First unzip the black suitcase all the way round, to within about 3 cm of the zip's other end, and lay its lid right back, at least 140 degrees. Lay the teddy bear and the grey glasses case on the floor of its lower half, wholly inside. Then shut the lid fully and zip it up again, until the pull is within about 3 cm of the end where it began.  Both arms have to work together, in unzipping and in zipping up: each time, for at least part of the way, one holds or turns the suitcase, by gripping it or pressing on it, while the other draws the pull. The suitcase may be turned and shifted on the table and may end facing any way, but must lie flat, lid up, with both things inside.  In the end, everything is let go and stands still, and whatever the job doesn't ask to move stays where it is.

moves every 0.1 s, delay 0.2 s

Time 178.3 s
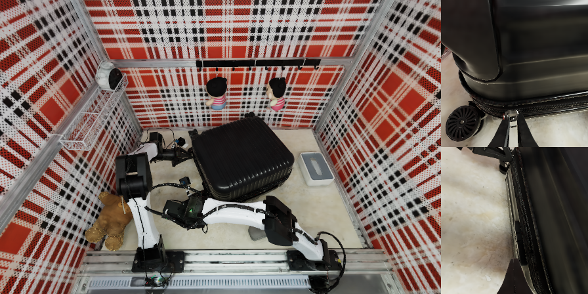C551 R473688339504561579589463525000 L458694395587545522525500403008

R521472516514504494500
R519470515514503495500
R520470515514503495500
R520470515514503495500
R520470515514504495500
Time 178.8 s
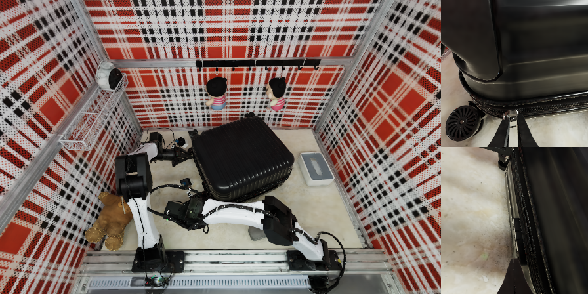C551 R474689339504561579589462525000 L458694395587545522525500403008

R517472515513504495500
R513478512512504495500
R510486509510503495500
R507491506508502496500
R505493504506501497500
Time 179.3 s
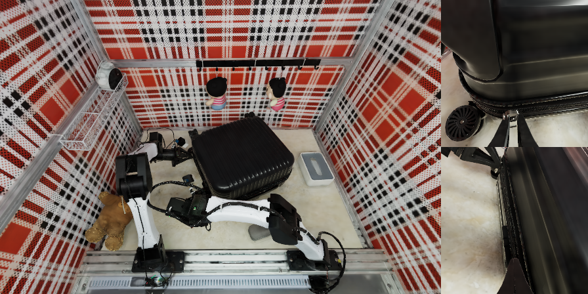C551 R477683342507556583589459521000 L458694395587545522525499403008

R503496503504501498500
R502498501
hold
hold
hold
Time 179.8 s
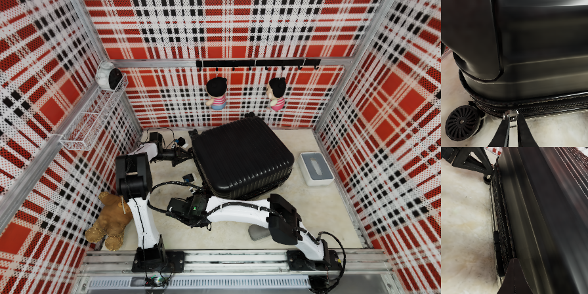C551 R479681343510551586588455517000 L458694395587544522525499403008

hold
R506500503500500499500 L498501500
R512498506501500498500 L496501500500499501493
R519493510504502494500 L491502500500498502493
R521486514506504493500 L487503500500497503493
R519483516508504493500 L481504503501496504493
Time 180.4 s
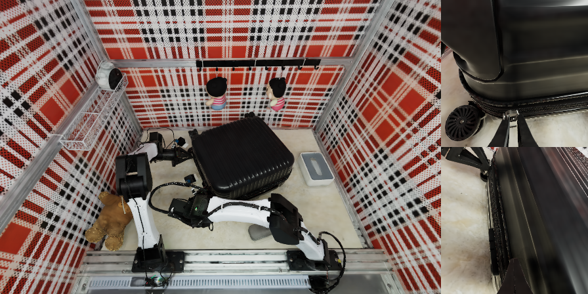C551 R482682343512551586586451517000 L458694395587544522525499403008

R523481520510505491500 L476504506501494505493
R526480519510503491500 L474503503502491505493
R530479517511502492500 L473503501502487505493
R537478516512502491500 L472504496502485506493
R543477515512502489500 L471504492501484507493
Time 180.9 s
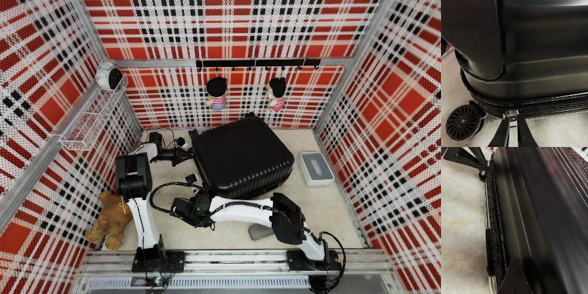C551 R482682343509550586586452519000 L458694395587543524527499404008

R545476516513503488500 L469504491501482508493
R547474518513503488500 L467504491500481509493
R546473519515503490500 L466503490500479509493
R545473520516503492500 L465504490499478510493
R545472521518503494500 L465504489499477510493
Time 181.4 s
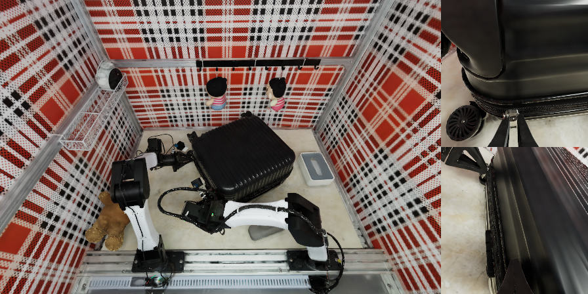C551 R488681340500548588583451526000 L459694389585541533536500407008

R544472521519504495500 L466504489498477510493
R544472522520505497500 L467505490498477509493
R543471522521506499500 L468505491498478509493
R545472522522507501500 L470505491498478508493
R547473522521508502500 L471505491498477508493
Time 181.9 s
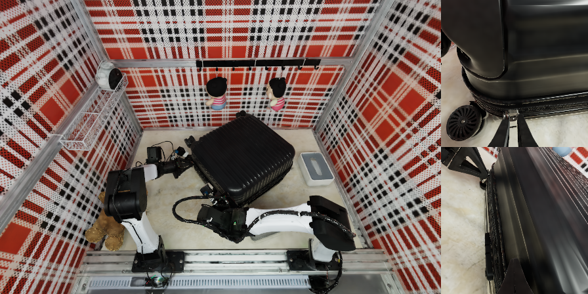C551 R495681336485542590579451536000 L459694381580543542547499412008

R549476521519509502500 L473505489498477508493
R550480521517511502500 L475505489498477507493
R550483521514511501500 L477505489499477506493
R549486521512511500500 L478505489499477506493
R549488522509511499500 L480505489500477504493
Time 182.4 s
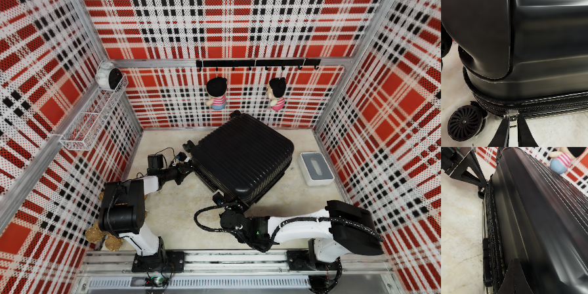C551 R503680333471531591575449541000 L461694374574544551558498418008

R549490522507511499500 L481505489501477503493
R547490523506510499500 L482506489501477503492
R546490523506510500500 L484507488501478502492
R544491523506509500500 L485508487501478502492
R543491522506509500500 L485510486501479502492
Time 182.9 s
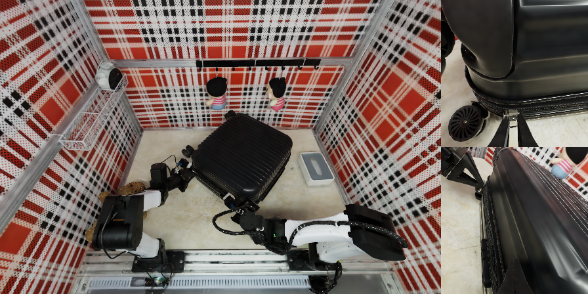C551 R511680332461530587570448549000 L464694367567542562568499427008

R541490522506508501500 L485512484500479502492
R540490522506507501500 L485515483499479503493
R539489522506507501500 L486518482497479504492
R537488522506506501500 L486521480496479505493
R536487522506505501500 L485523479495479506493
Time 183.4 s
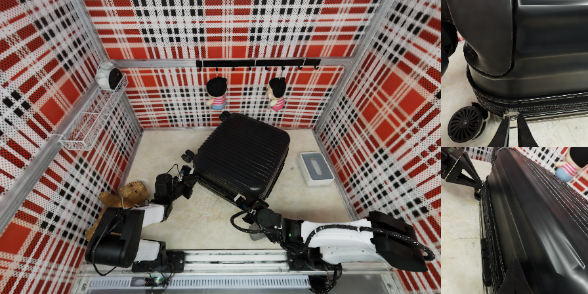C551 R518680331451529582565450556000 L467695361559537572578499437008

R534486522506504501500 L484526478494479508493
R532484521507503502500 L483527477494478509493
R530482520507501502500 L482529476493478510493
R529478520509499503500 L482529476494478511493
R527474520511498503500 L482529476494479512493
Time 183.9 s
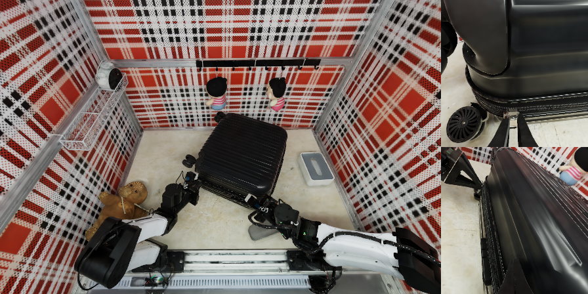C551 R526680332442529576558450564000 L472695354549536579585499448008

R525470520514496504500 L482529476495480513493
R523466520516495505500 L482528477496481513493
R522465520518493506500 L482527478496483513493
R521463520520493506500 L483526479496484514493
R520465521522493505500 L483525481497485514493
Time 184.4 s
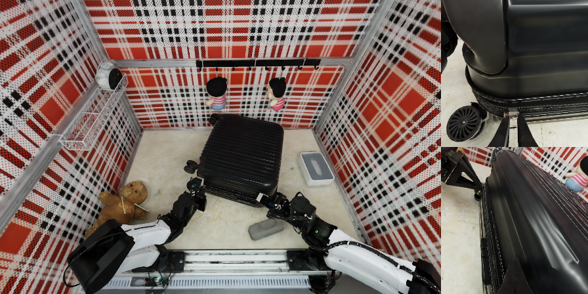C551 R534680333430527566548450572000 L477695348537536586592499461008

R521466522523493504500 L483524482497486514493
R523470523521494502500 L486523483498486515493
R525475525520496500500 L488521482498486515493
R527479527518500497500 L491520481499487515493
R528483527515502494500 L493518481499489515493
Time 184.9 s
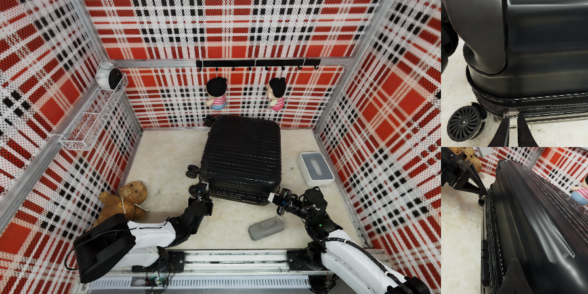C551 R540679335419521554537448577000 L481695344526535590596500472008

R526485526513502491500 L495517482499491515493
R526488526510502489500 L497516482499492515492
R524489525509500487500 L499515482499494515492
R523490525508499485500 L501513482499495515492
R522488525509498485500 L503513481499497514492
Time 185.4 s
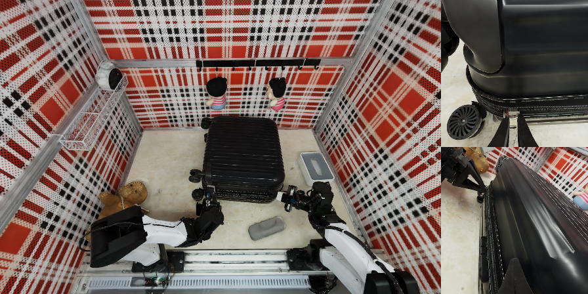C551 R547680337416524548528445578000 L487695340514535593599500485008

R521487525510497485500 L506512481499498514492
R521486528510497485500 L508511480499499514492
R521484530511496485500 L510510480498500514492
R522483533513498486500 L512509479498501513492
R522482535516498486500 L514508479497502513492
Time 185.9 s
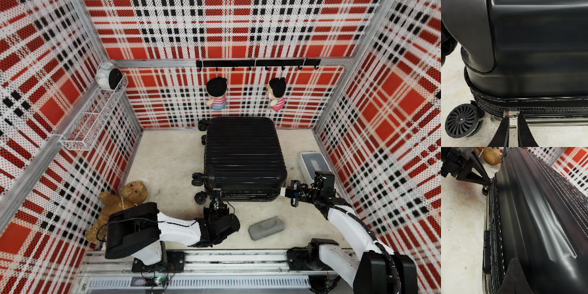C551 R551680339415537538515449584000 L492695337504534594600500496008

R521481536517498489500 L516507478497503513492
R521480537518497491500 L518507477496503512492
R520481537517496493500 L523505478496504510493
R520481537516496495500 L526503478496504509493
R516482534517497497500 L521503480496506509493
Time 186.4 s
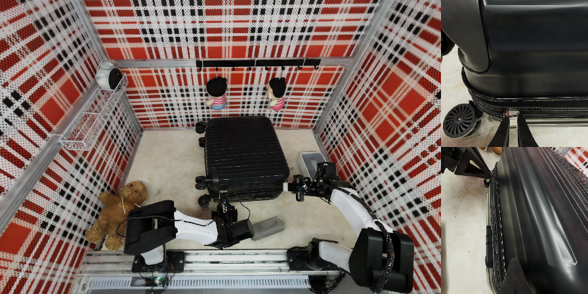C551 R556680342417546532507452587000 L498695335496533594600500504008

R511487526513498498500 L517502485497507507493
R507491518510500499500 L514500489497508505493
R506494515505501499500 L515499491498509504493
R506496512502502500500 L516499492498509503492
R506496512503502500500 L516499492498509503493
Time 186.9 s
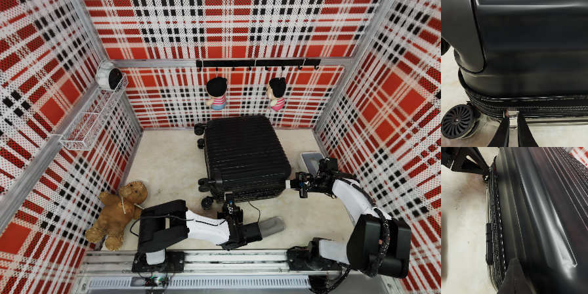C551 R559680344418549530503453588000 L502695334493533594600500507008

R504498510502501501500 L515499494498508503493
R503499507500501502500 L514498496498507503493
R502500505499501502500 L513498497499506502493
R501502503497501503500 L513498499499506502493
R499503501496500503500 L513497500499505501493
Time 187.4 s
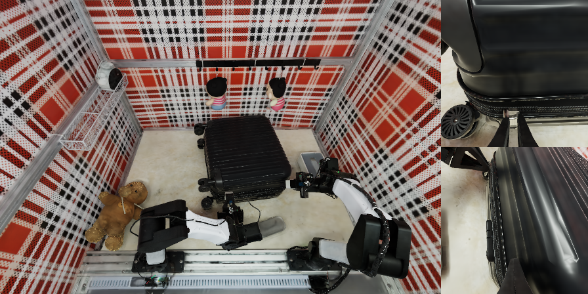C551 R560681344420552530504454589000 L502695334494533594600500507008

R499502501497500504500 L512497500499505501493
R498500501497500505500 L512497500499505501493
R497499501498500505500 L512497500499505501493
R497499501498500505500 L512497500499505501493
R497499501498499506500 L511497500499505501492
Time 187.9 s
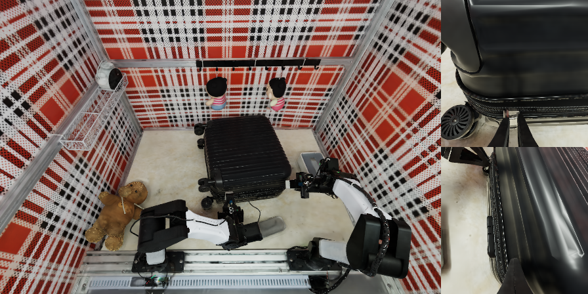C551 R561682344422554531503454589000 L502695334494533594600500506008

R496498501498499506500 L511497500499505501492
R496498501498499506500 L510497500499505502492
R496496501499499505500 L508497499499504502492
R497495501500499504500 L506497499499503502493
R498495501501500503500 L504498499500503502492
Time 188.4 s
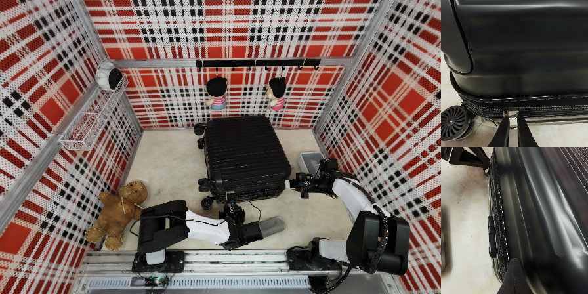C551 R560683344420553529504457590000 L504695334496534594600500504008

R499496502 L503498499
R500497502 L502498499
R500497502 L500498499
R500497502 L499498499
R500497502 L498498499
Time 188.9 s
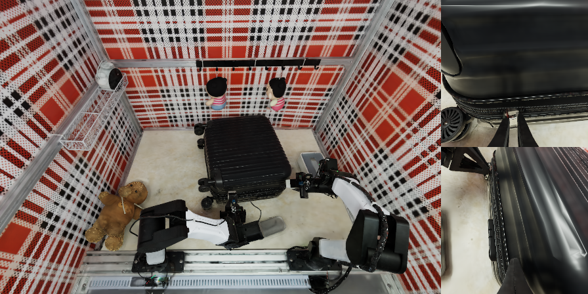C551 R560682344419551529505457590000 L505695334498534594600500502008

R500497501 L498498499
R500498501 L498498499
R500498501 L498498499
L498498499
L498498499
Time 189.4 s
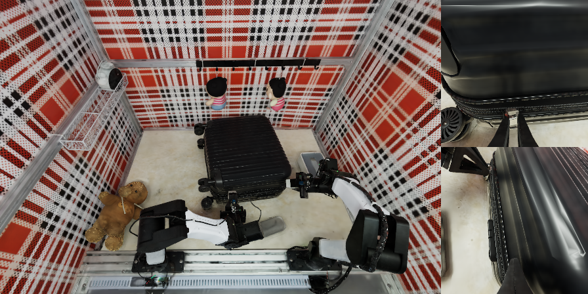C551 R560682344419551529505458591000 L505695334498535594600500502008

L498498499
L492500499500497503493
L485502501501494504493
L480502502501491504492
L474503502501489505492
L471504503501487505492
L469504504502485505492
L471504505503485504492
L472504507504485503492
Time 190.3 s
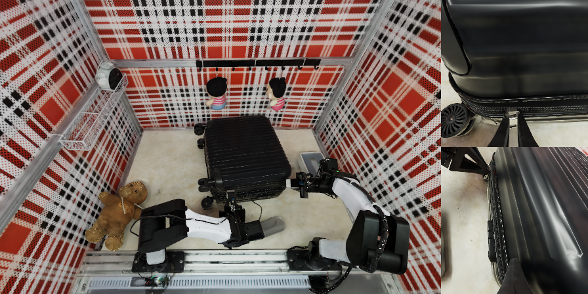C551 R560681344419550529506457590000 L504695334494538592600500507008

L476504508506490503492
L479505510507495503492
L480505512507499502493
L481505512507501502492
L483504511506501502492
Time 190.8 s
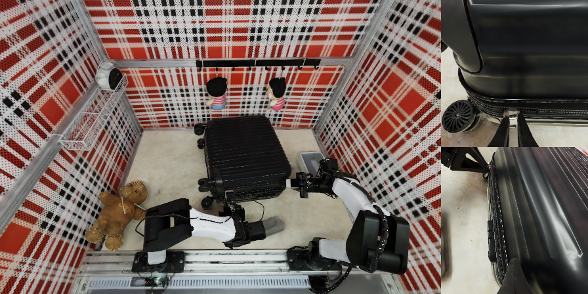C551 R560681344419550529506457590000 L501695334490537592599500511008

L486504511506501502492
L486503510505501502493
L485503509504501501493
L484503509503502501493
L485502509503502501493
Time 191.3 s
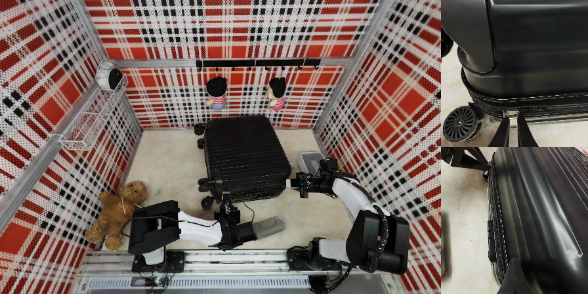C551 R560681344419550529506457590000 L499695334499534594600500501008

L486502509502503501493
L488501509502503501493
L488500508502504501492
L490500508502505500492
L490499508502506500492
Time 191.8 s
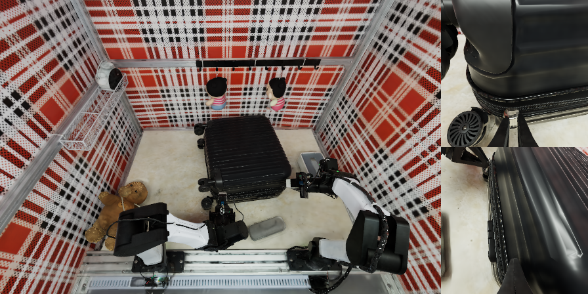C551 R560681344419550529506457590000 L496695334507532594600500492008

L492499508501507500492
L493499507501510500492
L495498507501512500492
L495499506501515500492
L496499506501517501492
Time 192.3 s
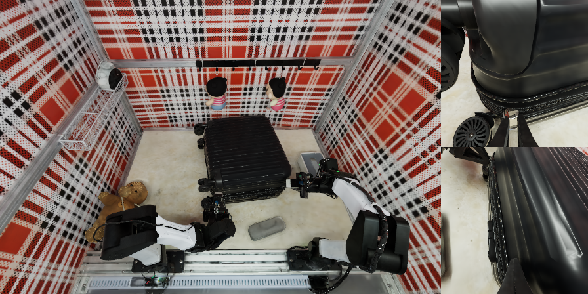C551 R560681344419550529506457590000 L492695335520532593598500479008

L495502505500518502492
L495505504499519503492
L494507504497518504492
L493508504495517504492
L495507504496516504492
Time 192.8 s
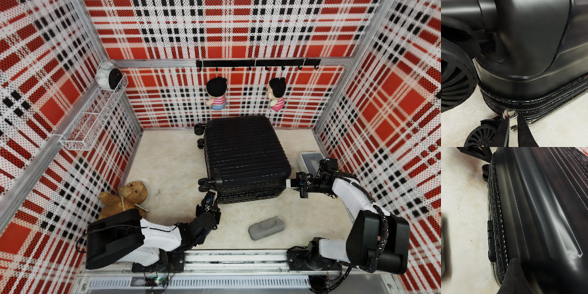C551 R560681344419550529506457590000 L488695337537532587592500460008

L496506504497515503492
L498505504498515502492
L499504504499515501492
L501503502500516501492
L503501500501517500493
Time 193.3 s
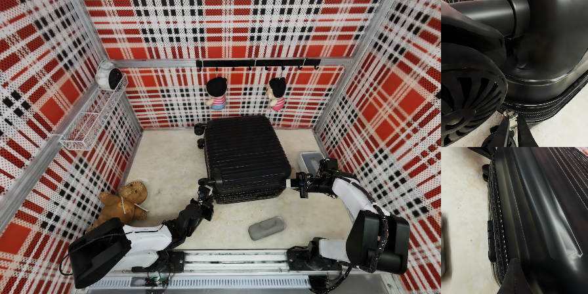C551 R560681344419550529506457590000 L485695340550534580585500447008

L503499498502518499493
L504498497503518498493
L504496497504518497493
L505495499505518496493
L507494500507518495492
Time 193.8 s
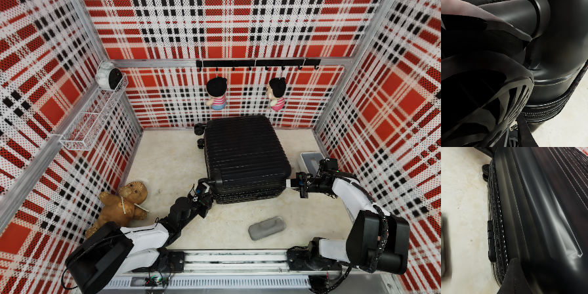C551 R560681344419550529506457590000 L483695342563533571575500434008

L507493501508517494492
L505493500508517494492
L504493497507517494492
L503493496507518495492
L502494496506517495492
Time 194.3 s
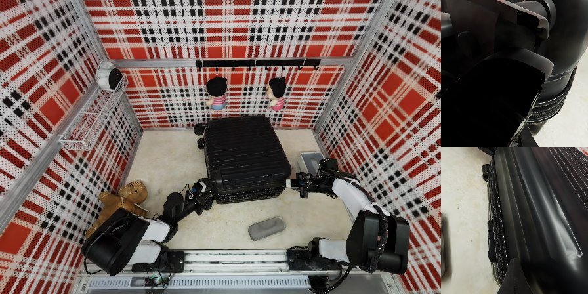C551 R560681344419550529506457590000 L483695344575525561563500423008

L504495498506516494492
L505495499506515494492
L505496500505515494492
L503497501504514495493
L502498501503515495493
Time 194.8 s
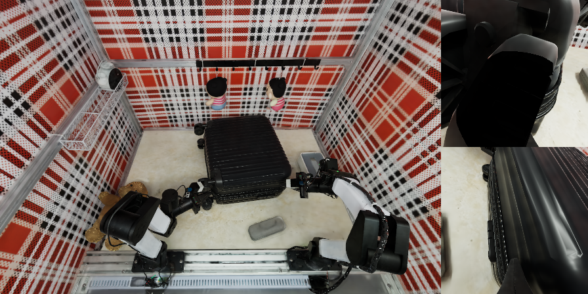C551 R560681344419550529506457590000 L483695344584519550551500414008

L500500502503516494493
L498501506502516494493
L496502509501516494493
L495502512500511496493
L495503511500507497493
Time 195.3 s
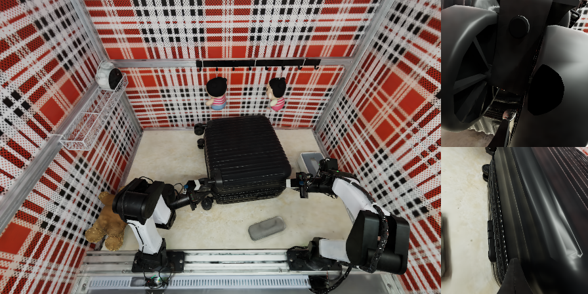C551 R560681344419550529506457590000 L482695347593511535535501406008

L496503510499504498492
L497503511
L497503512499500499493
L497504511
L496504512498496499492
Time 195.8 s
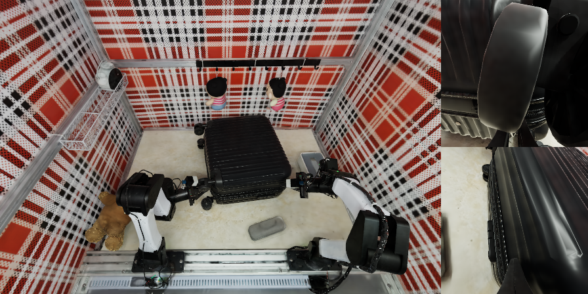C551 R560681344419550529506457590000 L481695350596508528528501404008

L496504515498494499493
L495504516498493499493
L495504516498493500493
L495504515498493500493
L494504515498493500493
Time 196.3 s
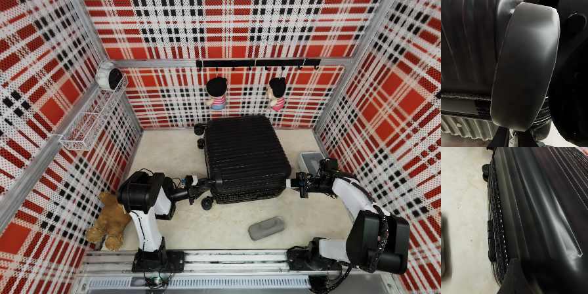C551 R560681344419550529506457590000 L481695351596507527527501404008

L494504515498493500493
L500500500500500500493
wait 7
R502498485496501502514
R505496471491503504507
R504496469490503505500
R504499472486507508500
R502505474478509512507
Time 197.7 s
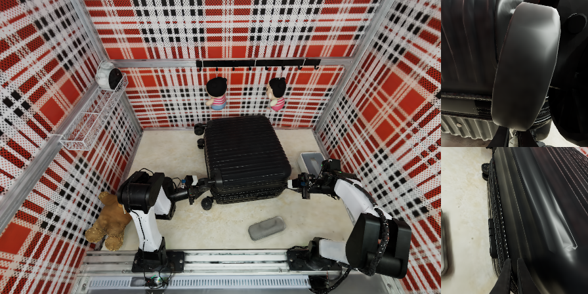C551 R563679342421551534509455589005 L481695351596507527527501404008

R504508476473512515515
R503510477470513517512
R501510478469514519513
R500511479468514520509
R499510480467515521513
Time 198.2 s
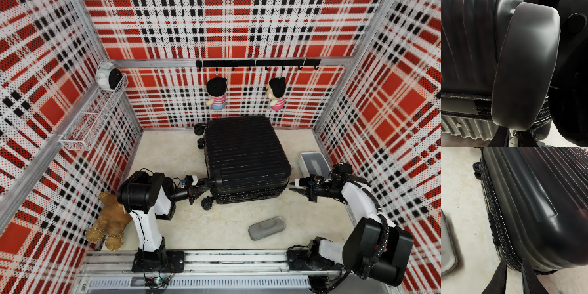C551 R569679341423551538524467592023 L481695351596507527527501404008

R497510481467515523509
R496509482467515523513
R495509483467515524509
R494508484467514524513
R494508485468514525509
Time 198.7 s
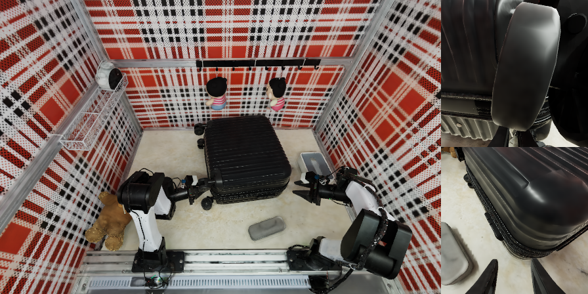C551 R574681341423549541544493590044 L481695351596507527527501404008

R494507486468514525513
R494506487469514525509
R493505488469514526513
R494504489469514527509
R494503490469513527514
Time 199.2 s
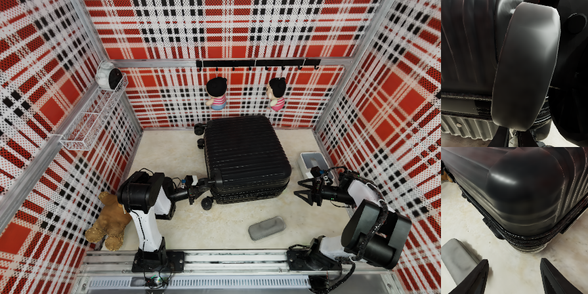C551 R577684341422546543557522579064 L481695351596507527527501404008

R494503490470513527510
R495501492470512527512
R496499494471512527508
R496499495471512528505
R495498496471513528500
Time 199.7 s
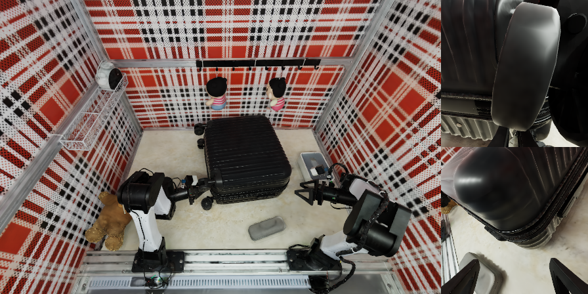C551 R580687343420541543560552561085 L481695351596507527527501404008

R494498497471513528500
R494497499471513528500
R494498501471513528500
R494499503471513527500
R493500506471513526500
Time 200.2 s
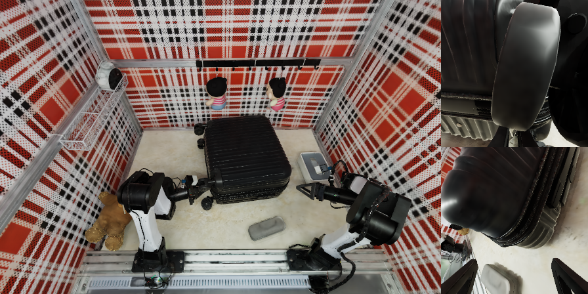C551 R582688345418535545553576538085 L481695351596507527527501404008

R492500508471513526500
R491501510471512526500
R488502510471512527500
R484504505473509525500
R481505500475507523500
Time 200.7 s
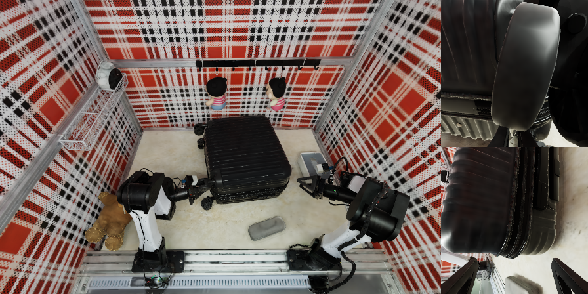C551 R583688351419530550540591510085 L481695351596507527527501404008

R480504501481505518500
R480502505487505514500
R479499502492502512500
R478496498495500512500
R479495493495498513500 L501500501
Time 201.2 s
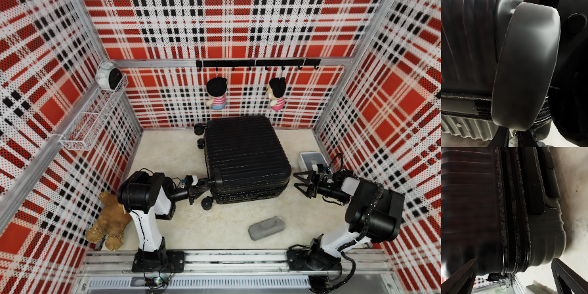C551 R579690355419528551528596493085 L481695351596507527527501404008

R478495489495497513500 L502500501
R478492487495496513500 L502500501
R478491485495495513500 L502500501
R477483484495494513500 L502500501
R476474483495493514500 L502500501
